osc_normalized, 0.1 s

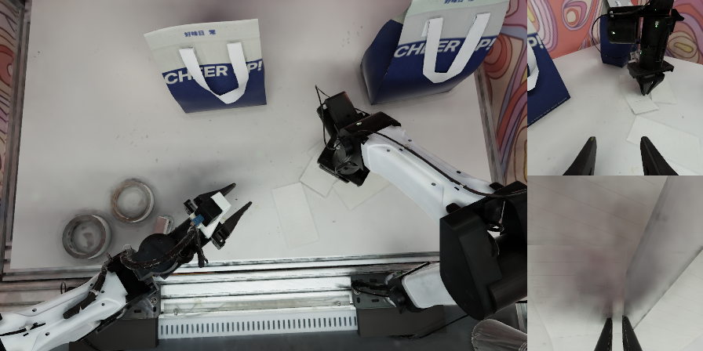R 264 -198 15, -3 -3 -100, -56 -83 4, 10. L 198 24 130, 62 -76 -22, -78 -63 -1, 43. Camera 128 -26 773, 17 0 -99, -4 -100 -1

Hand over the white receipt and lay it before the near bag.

[0.002, 0.001, 0.001, 0.000, 0.000, 0.000, 1.00, 0.000, 0.000, 0.000, -0.002, -0.001, -0.007, 0.07]
